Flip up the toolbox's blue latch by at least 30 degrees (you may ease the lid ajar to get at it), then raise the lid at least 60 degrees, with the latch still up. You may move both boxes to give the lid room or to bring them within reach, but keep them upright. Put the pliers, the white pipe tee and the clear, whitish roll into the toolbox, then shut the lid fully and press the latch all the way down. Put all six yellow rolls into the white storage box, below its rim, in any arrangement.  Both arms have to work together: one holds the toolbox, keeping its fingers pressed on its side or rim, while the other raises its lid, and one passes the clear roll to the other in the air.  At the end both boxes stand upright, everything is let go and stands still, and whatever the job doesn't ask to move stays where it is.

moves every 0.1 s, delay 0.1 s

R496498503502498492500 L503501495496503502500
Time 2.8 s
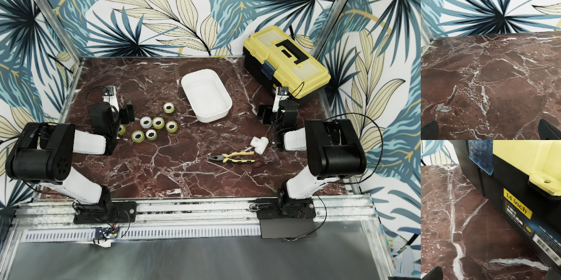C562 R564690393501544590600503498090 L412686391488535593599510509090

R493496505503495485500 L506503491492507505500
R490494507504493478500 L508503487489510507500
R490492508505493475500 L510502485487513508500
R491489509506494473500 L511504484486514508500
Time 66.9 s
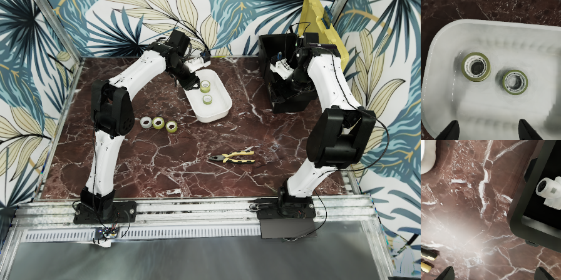C562 R564666384487596525588499548069 L487683414541586530549507413056

R469513474504483502500 L479478480504509499506
R466513473505481502491 L478476482505509498500
R467512474506481503491 L477476482505509497500
R470511477505482503495 L478478482505508498500
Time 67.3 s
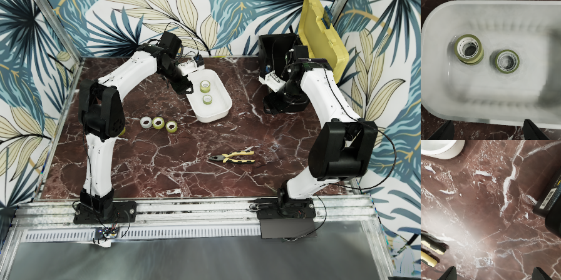C562 R556672375482596524578499562063 L480682408541587526543507410063

R470512478505481503500 L478482481504508498500
R468513477505480503500 L477485480504507498500
R472512478504482503500 L480487481504507497500
R471511477504481503500 L477489480504506497500
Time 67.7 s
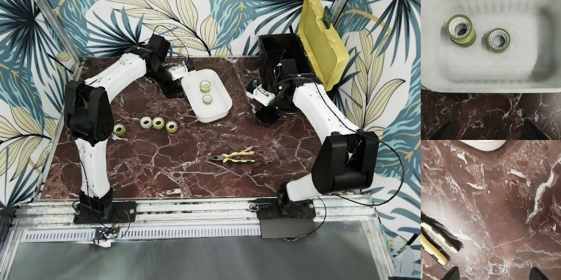C562 R547677366477595521565499576061 L472681401542588523537507407063

R470512477504480503500 L477490480504507497500
R474511480503482503500 L481490482504506497500
R474512478503481504500 L480493482504506497500
R472513477503479504500 L478496479503506497500
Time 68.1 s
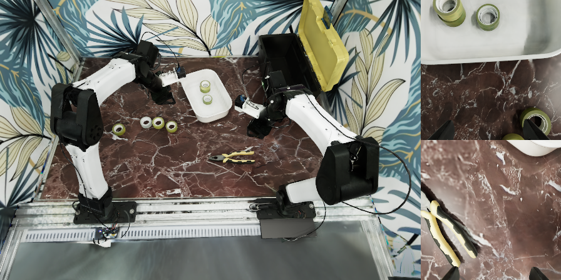C562 R539682359472594517550499587061 L464683396543588521533506406063

R477510480503483504500 L483495482503505497500
R476511479502481504500 L481498482503505497500
R475511479503480504500 L481501481503506496500
R479509481502483504500 L485500483502505496500
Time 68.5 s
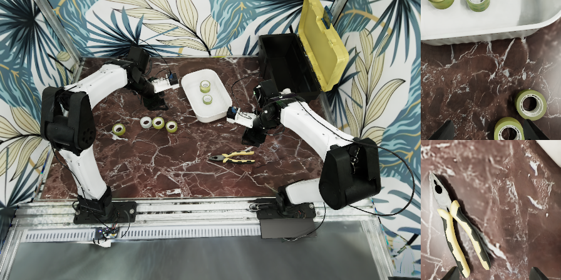C562 R532686353468594513533499594061 L457686390544588519530505405063

R480510481502483504500 L486502485502506496500
R482509484502484504500 L491502487502507496500
R482511483502484504500 L490504485502507496500
R486507486501487504500 L493499488502506496500
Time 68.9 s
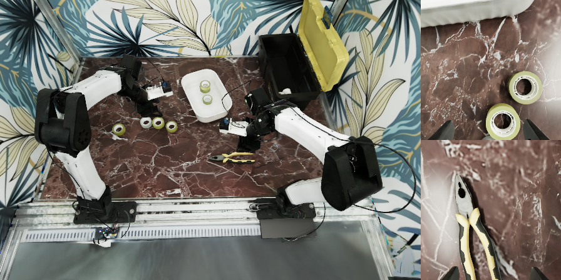C562 R527690348464593508516498599061 L452691386545588515526503403063

R489508489500489504500 L496498490502505496500
R491509490500490504500 L498497492502505496500
R491512489499490504500 L498499491501505496500
R492512488499491503500 L497500490501505496500
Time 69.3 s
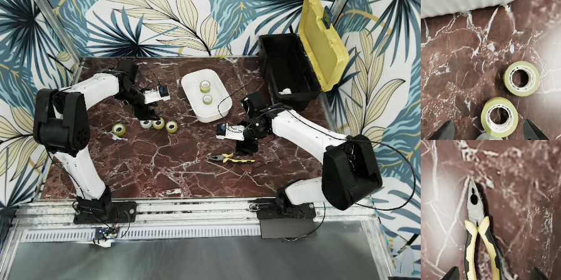C562 R524692346462592506506496600061 L450694384547587513522503402063

R492510490499492503500 L497501490500504497500
R493509490499492503500 L498503489499504497500
R493509490499492503500 L498503490499504497500
R494508490498493503500 L498504490499503497500
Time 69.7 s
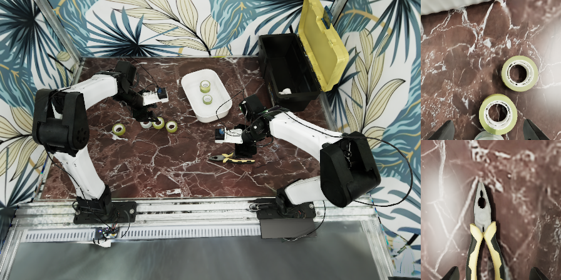C562 R523694345460592503499496600061 L449695383548587512519503402063

R495506491498495502500 L499503491498502497500
R497504492498496502500 L500502491498502497500
R497503492498497502500 L501501492498501497500
R498503492498498502500 L501501493498501498500
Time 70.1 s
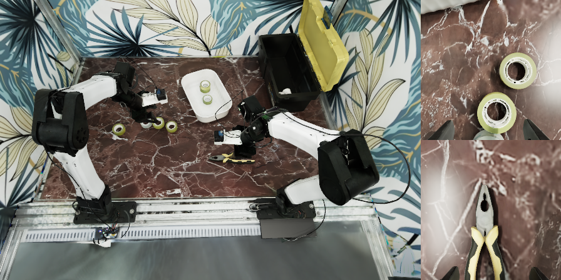C562 R522695344459591502496496600061 L448695383549586512517504401063

R498503492498498502500 L501501493498501498500
R499503493 L500501493498500498500
R499501496 L500501493
R499499498 L500500495
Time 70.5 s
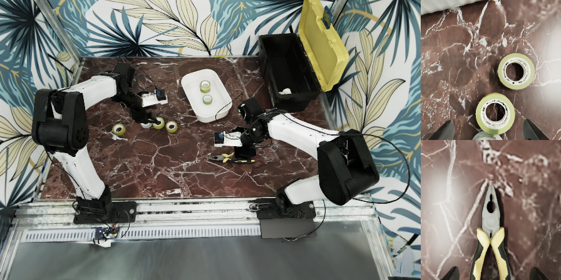C562 R522696343458591500494497600061 L449696382550586511516503401063

L501498498
L501496500
L500497500
L500497500
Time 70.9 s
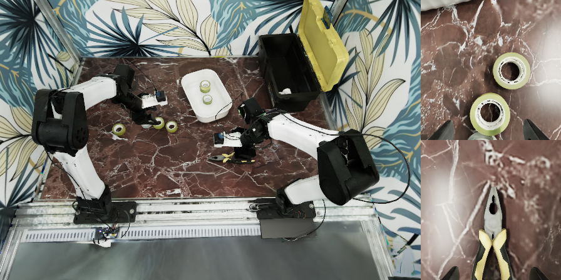C562 R521696342458591499494498600061 L449696381551586510516501401063

L500497500
L500496501
L500496501
L500497501
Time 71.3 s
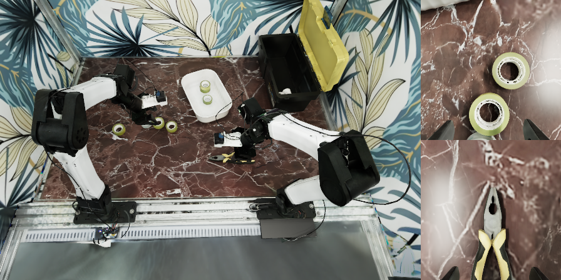C562 R521696342458591500494497600061 L449696381551586510516501401063

L500498501
hold
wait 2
R497510500500502499500 L502510501
R494517500500503499500 L503518501
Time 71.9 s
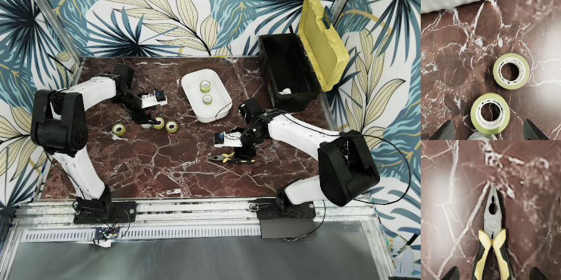C562 R521696342457591500493497600061 L449696381551585510516502401063

R492522501500504499500 L504523500
R493521505500505499500 L504525500
R495515508501505499500 L503522501
R497512509502504499500 L502522500
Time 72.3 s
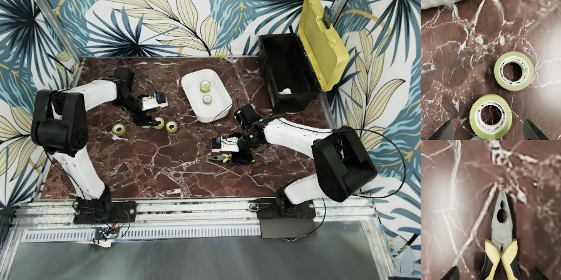C562 R519702340458591498494499600061 L449699381551585512517504402063

R499511508502503499500 L502521499
R500512506 L502521498497501501500
R501513504 L501522498497501501500
R501512504 L501522497497501501500
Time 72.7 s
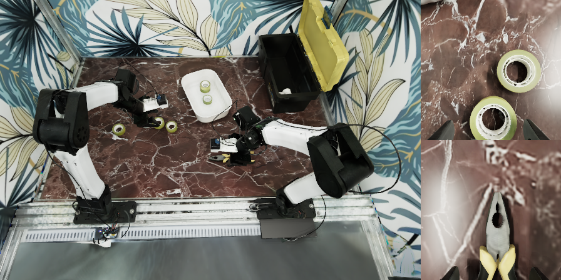C562 R518705341457590500496498600061 L449701382551585513517504402063

R501513504 L501521496497501501500
R501510505 L501519497497501501500
R501507505 L501516497497501501500
R501504504 L501514497497501501500
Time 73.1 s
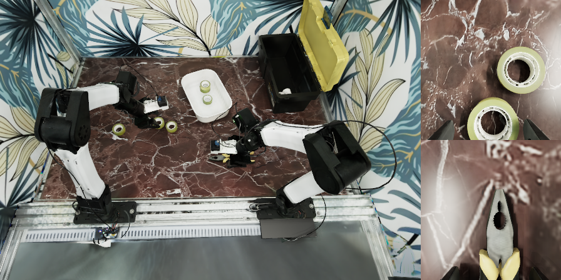C562 R518707341457590500496498600061 L449704382551585513517504402063

R502504503 L501513496497501501500
R502504503 L501513496496501501500
R502504503 L501514496496501501500
R502504502 L501512496497501501500
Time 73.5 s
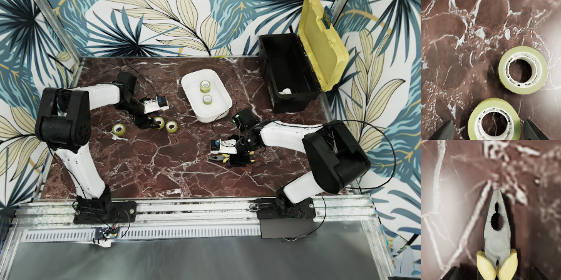C562 R518707342457591500496498600061 L449705382551585512517504402063

R501502502 L501506498
hold
hold
hold
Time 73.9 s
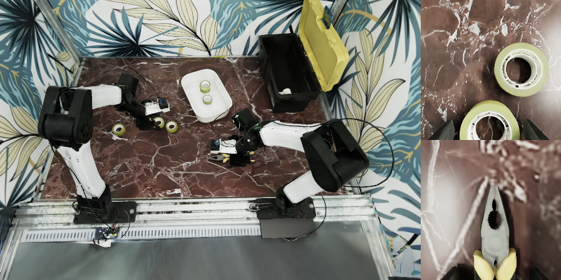C562 R519708342459591501497498600061 L449707381551585510517502401063

hold
hold
R500499500500500500460 L500500500500500500471
R500499500500500500460 L500500500500500500471
